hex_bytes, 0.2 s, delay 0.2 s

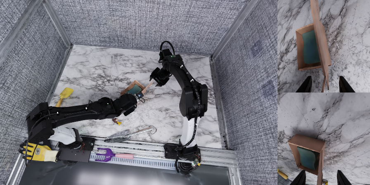R 108 803 489, -38 93 4, 73 32 -61, 46. L -35 787 347, 32 75 57, 56 33 -76, 42. Camera 915, 1 89 46, 100 -2 0

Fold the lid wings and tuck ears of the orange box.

80080080080080080084D7F88047F880080080089B
